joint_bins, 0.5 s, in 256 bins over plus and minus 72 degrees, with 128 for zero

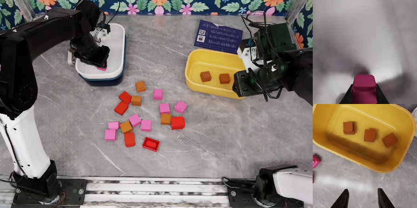R joints 12 70 56 -52 -1 1, 277 -251 142, 39 8 -92, 19 -98 0, 44. L joints -12 114 88 -51 3 7, 420 205 67, 21 -9 -97, -35 -94 1, 31. Camera -90 -6 701, 48 1 -88, 1 -100 -1

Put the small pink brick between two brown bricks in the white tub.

128 128 128 128 128 128 116 128 128 128 128 128 128 135
